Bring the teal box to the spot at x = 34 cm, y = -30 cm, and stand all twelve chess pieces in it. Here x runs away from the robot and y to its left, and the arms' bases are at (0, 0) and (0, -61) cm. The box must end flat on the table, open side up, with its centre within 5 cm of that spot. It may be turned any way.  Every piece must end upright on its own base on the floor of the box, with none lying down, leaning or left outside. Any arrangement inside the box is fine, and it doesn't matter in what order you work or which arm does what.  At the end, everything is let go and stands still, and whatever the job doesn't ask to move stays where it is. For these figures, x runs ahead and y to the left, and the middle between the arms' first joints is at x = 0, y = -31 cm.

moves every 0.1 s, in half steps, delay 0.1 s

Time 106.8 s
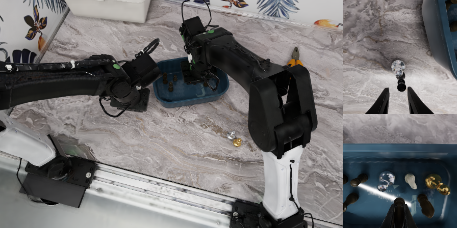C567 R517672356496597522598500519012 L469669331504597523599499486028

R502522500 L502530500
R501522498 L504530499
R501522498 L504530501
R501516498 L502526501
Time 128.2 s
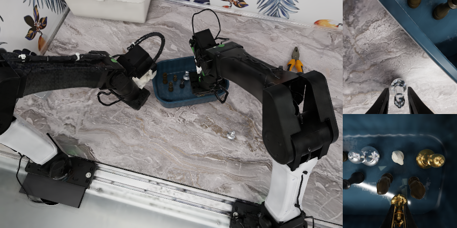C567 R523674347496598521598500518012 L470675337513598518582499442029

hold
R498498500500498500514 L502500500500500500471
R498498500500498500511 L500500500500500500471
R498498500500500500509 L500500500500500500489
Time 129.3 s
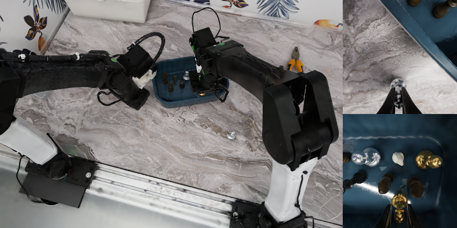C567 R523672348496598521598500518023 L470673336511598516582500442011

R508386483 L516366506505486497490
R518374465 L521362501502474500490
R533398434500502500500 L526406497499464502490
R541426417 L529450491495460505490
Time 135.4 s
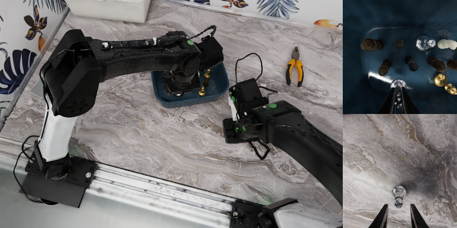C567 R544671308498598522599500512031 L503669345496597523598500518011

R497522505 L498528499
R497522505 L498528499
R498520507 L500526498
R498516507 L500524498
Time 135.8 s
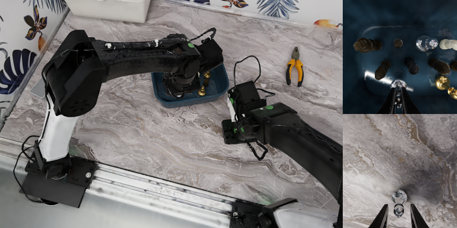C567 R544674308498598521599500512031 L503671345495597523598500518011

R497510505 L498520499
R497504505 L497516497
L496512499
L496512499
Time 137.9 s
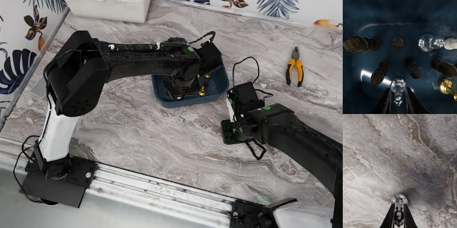C567 R544676309498598522599500512012 L503674344496597523598500518023

R500466500 L500462500
R499432502 L494426501500504500500
R497402505 L492392502501506498500
R494386508 L468394504501518498500
R493390504 L443404504501528498500
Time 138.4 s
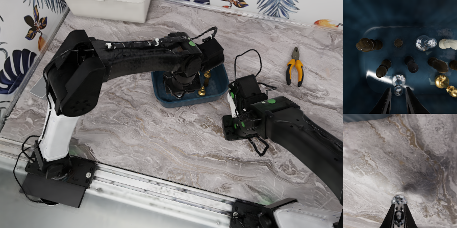C567 R543665311497597524599500512012 L503666344495597522599501516023

R495406495498500499490 L430420501501536498500
R480436509496498499490 L420442504498538499505
R461458526496496499490 L427458504498542499505
R451476541495496497490 L437464504499544496500
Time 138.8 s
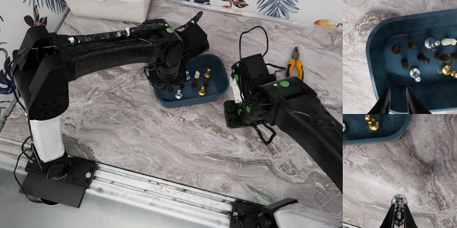C567 R540653315496597524599501513012 L490658345496597523600503502027

R445488553 L443462504500546492500
R445488559 L448460505501546489500
R445486561502500500490 L448458507501546489500
R446486563 L448460507501546489505
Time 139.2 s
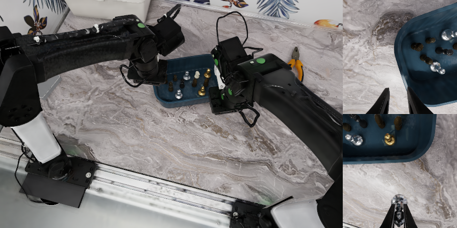C567 R530653324496598521599501516012 L478656346500598521599504483027

R446486563501500498490 L448462507501548489505
R446486563 L448464505501548489500
R446496563501498498490 L472470503502538491500
R451506558 L494474500502528491500
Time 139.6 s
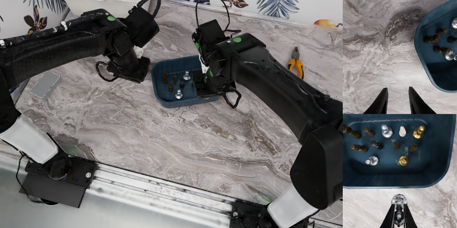C567 R521652336494598521598502517012 L467653347504598520594503467032

R458514552 L509480496502518491500
R472508534 L509482496502512491500
R483516521 L509482496502508491500
R491520513503500495490 L508482498502506491500
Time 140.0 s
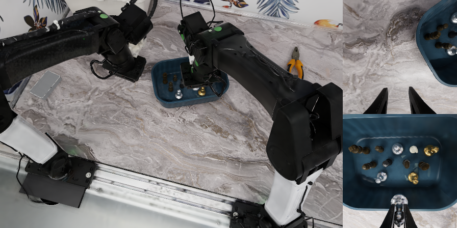C567 R515656342495598520598502518012 L467653347504598519592503462032

R491524515 L510482498501506489500
R491528515 L510482498501506489500
R493528512 L510482498502504491500
R496526507 L510482498502504491500
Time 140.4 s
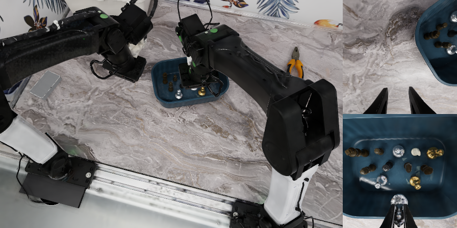C567 R514659344495598521598501518012 L467653347505598519592503461032

R497526505 L508482498502504491500
R497526505 L506482499504504491500
R497526505 L508482498502504491500
R497524505 L508482498502504491500
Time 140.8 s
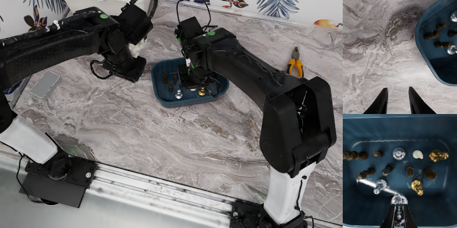C567 R514662345495598521598501518012 L467653347505598519592503461032

R499518502 L508478500504504491500
R500512500 L508480500504504491500
R500508498 L508480500504504491500
R501508498 L508480500504504491500
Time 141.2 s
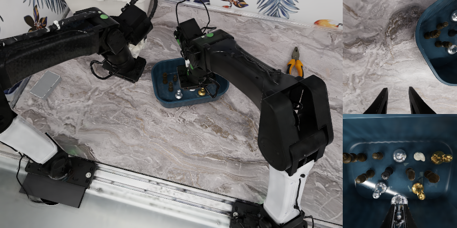C567 R514663346495598521598501518012 L467653347505598519592503461032

R501508496 L508478500504504491500
R501508496 L508478500504504491500
R501508496 L508480500504504491500
R501508498 L508484500502502491500
R501508498 L508486500502502491500
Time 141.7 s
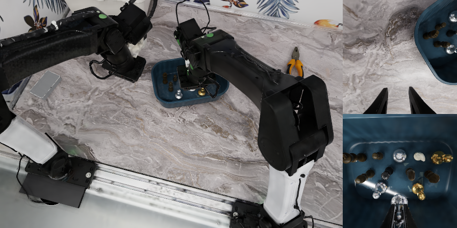C567 R514664346495598521598501518012 L467652347506598519592502461032

R500506498 L508486500502502493500
R501508498 L508486500502502493500
R501508498 L506486500502502493500
R501508498 L507486502502502493500
R501508498 L507486502502502493500
R501506498 L508486500502502493500
R500506498 L508484500502502493500
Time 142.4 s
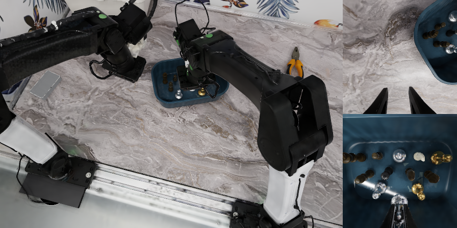C567 R514664345496598522598500519012 L467652346506598519592502461032

R500504498 L506486500502502493500
L507486502502502493500
L507486502502502493500
L506486500502502493500
L508486500502502493500
L508486500502502493500
L506486500502502493500
L507484502502502493500
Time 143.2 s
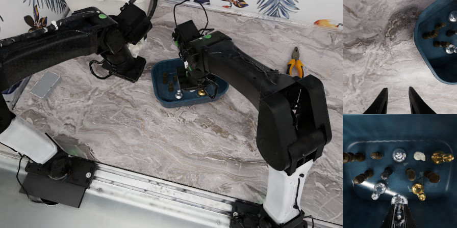C567 R514664345497598522598499518012 L467652346506598519592502461032

L507486502502502493500
R500516502 L506486500502502493500
R499528502 L508486500502502493500
R499536504 L508486500502502493500
R498532507 L507486502502502493500
R496516509 L507486502502502493500
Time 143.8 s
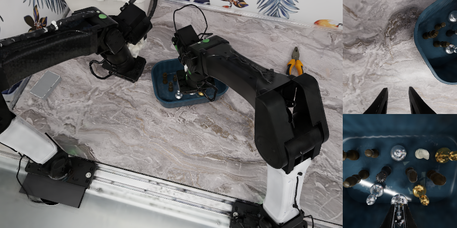C567 R514670345498598520598499518012 L467652346506598519592502461032

R497508511 L507486502502502493500
R497508511 L508486500502502493500
R498514509 L508486500502502493500
R500518506 L506486500502502493500
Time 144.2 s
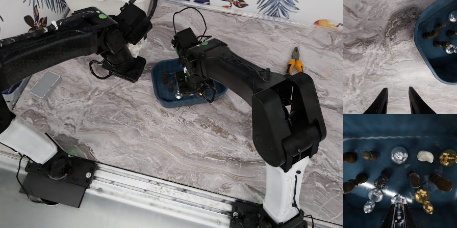C567 R513672346497598521598499518012 L467652346506598519592502461032

R500518506 L507486502502502493500
R500512506 L507486502502502493500
R498504507 L508486500502502493500
R499500504 L508486500502502493500
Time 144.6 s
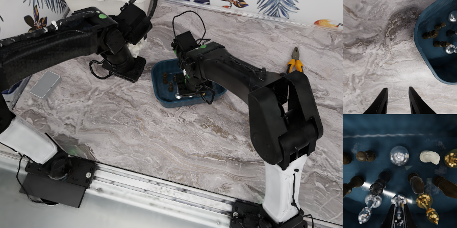C567 R513674346497598521598499518012 L467652346506598519592502461032

R499498504 L506486500502502493500
L507486502502502493500
L507486502502502493500
L506486500502502493500
L508486500502502493500
L508486500502502493500
L506486500502502493500
L507486502502502493500
L507486502502502493500
L506486500502502493500
L508486500502502493500
L508486500502502493500
L506486500502502493500
L507486502502502493500
L507486502502502493500
L506484500502502493500
L508486500502502493500
L508486500502502493500
L506486500502502493500
L507486502502502493500
L507486502502502493500
L506486500502502493500
L506486500502502493500
R500500500500498502514 L508486500502502493500
R500500500500498502512 L508486500502502493500
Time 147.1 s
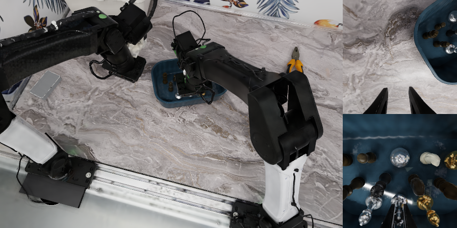C567 R513674346497598522598499518018 L467652346506598519592502461032

R500500500500500500509 L506486500502502493500
L507486502502502493500
L507486502502502493500
L506486500502502493500
R501484498 L506486500502502493500
R500470498 L508486500502502493500
R500440500 L508486500502502493500
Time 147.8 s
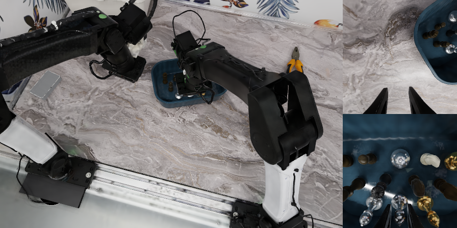C567 R513674346497598521598499518023 L467652346506598519592502461032

R499412502 L507486502502502493500
R504384501 L507486502502502493500
R512368491 L507486502502502493500
R538382470500498502508 L508486500502502493500
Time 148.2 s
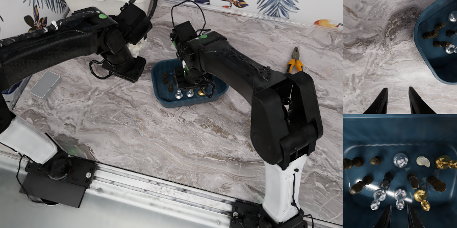C567 R512664347497598521598499518023 L467652346506598519592502461032

R558402454502498501508 L508486500502502493500
R569430447500498502505 L506486500502502493500
R574456442498498500507 L507486502502502493500
R570468443498496500506 L507486502502502493500
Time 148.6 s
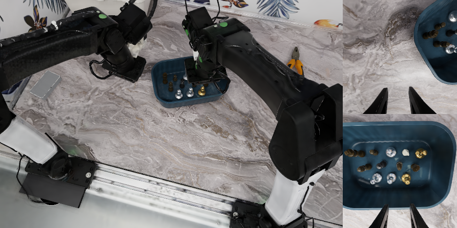C567 R522652342498597522599499517033 L467652346506598519592502461032

R564472444 L508486500502502493500
R563466449501494504507 L508486500502502493500
R562464451503494505507 L506486500502502493500
R558468452503494505500 L507486502502502493500
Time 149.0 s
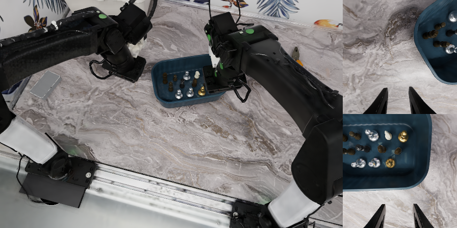C567 R534650334499598521599498516042 L467652346506598519592502461032

R538474463501494506500 L507486502502502493500
R529476470501494506507 L506486500502502493500
R524480471501494504507 L508486500502502493500
R525482469501494504500 L508486500502502493500
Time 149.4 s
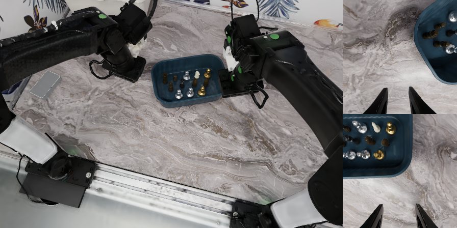C567 R541648331499598522599498517048 L467652346506598519592502461032

R524480471501494504500 L507486502502502493500
R518480475501496506500 L507486502502502493500
R514484476501496504500 L506486500502502493500
R513486476501496504500 L508486500502502493500
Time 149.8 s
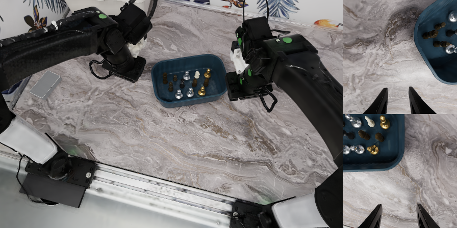C567 R545647328499598522599498517048 L467652346506598519592502461032

R513484476501496504500 L506486500502502493500
R513484478501496506500 L507486502502502493500
R510484481501496506500 L507486502502502493500
R504486483501496504500 L508484500502502493500
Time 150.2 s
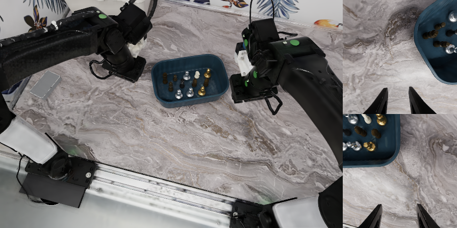C567 R547646326498598522599498517048 L467652346506598519592502461032

R498488486501496504500 L508486500502502493500
R498488486 L506486500502502493500
R497488486501496504500 L507486502502502493500
R497488486 L507486502502502493500
R497488488 L506486500502502493500
R497488488 L508486500502502493500
R497488488501498506500 L508486500502502493500
R497488488501498506500 L507486502502502493500
R497488488 L507486502502502493500
R497488488 L506486500502502493500
R497488488 L508486500502502493500
